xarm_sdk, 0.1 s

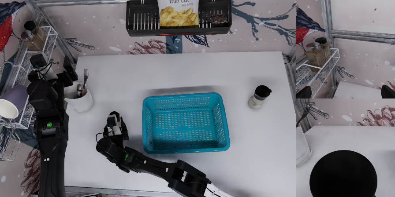R 363 263 90, 95 18 -24, 18 -98 -4, 43. L 435 409 435, 95 29 -6, 29 -96 0, 86. Camera -1 -2 1057, 44 12 -89, 6 -99 -10
right.set_servo_cartesian([362.6, 262.9, 89.7, -169.3, -76.1, 0.0])
right.set_gripper_position(420)
left.set_servo_cartesian([434.9, 409.1, 435.4, 175.5, -86.6, 21.4])
left.set_gripper_position(842)

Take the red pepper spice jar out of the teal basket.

right.set_servo_cartesian([361.2, 260.1, 59.9, -177.3, -75.3, 7.7])
right.set_gripper_position(713)
left.set_servo_cartesian([411.7, 398.9, 428.2, 191.2, -87.8, 0.8])
left.set_gripper_position(850)
